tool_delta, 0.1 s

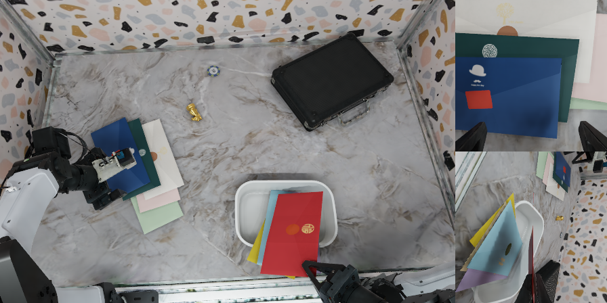R 156 638 21, -59 59 55, -38 -80 46, 1. L -284 767 238, 34 90 26, 47 8 -88, 85. Camera 828, 0 93 38, 100 0 0

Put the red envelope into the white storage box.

R498473529501503501499 L503496497499502505501
